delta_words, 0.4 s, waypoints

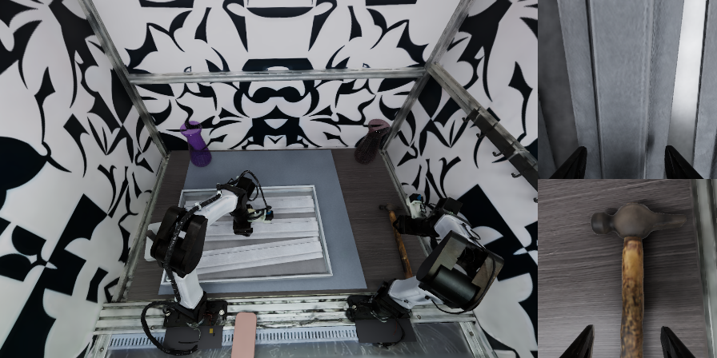R 523 816 384, -6 89 44, 99 10 -7, 52. L -83 845 391, 16 99 -1, 4 -1 -100, 61. Camera 880, 0 80 60, 100 0 0

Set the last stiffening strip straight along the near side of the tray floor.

R right 0 open 1 L right 4 up 26 near 111 tipaway 1 ccw 5 tipright 1 open 1
